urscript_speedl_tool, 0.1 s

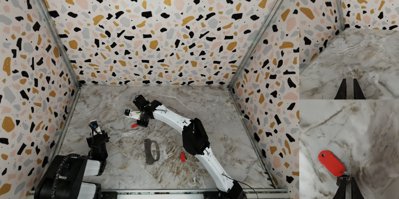R -37 853 530, -28 93 25, 23 -18 95, 10. L -276 779 434, -39 24 89, 92 9 38, 12. Camera 875, 2 77 64, 100 -2 0

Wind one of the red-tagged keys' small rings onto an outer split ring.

speedl(in_tool([0.002, 0.001, -0.002, 0.00, 0.00, 0.00]), a=5) # right
rq_move(229) # right
speedl(in_tool([0.000, 0.000, 0.000, 0.00, 0.00, 0.00]), a=5) # left
rq_move(224) # left
